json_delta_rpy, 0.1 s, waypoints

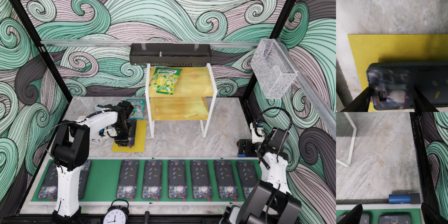R 314 -433 142, 69 1 -72, 0 -100 -1, 90. L 400 157 37, 6 -1 -100, 100 0 6, 58. Camera -130 -60 887, 65 -1 -76, 0 -100 1

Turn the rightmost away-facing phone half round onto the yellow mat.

{"right": {"position": {"x": 0.1, "y": 1.0, "z": 0.6}, "rotation": {"roll": 0.2, "pitch": -0.2, "yaw": -0.2}}, "left": {"position": {"x": -3.9, "y": 1.6, "z": -14.1}, "rotation": {"roll": 0.2, "pitch": 0.6, "yaw": 0.2}, "grip": 0.19}}
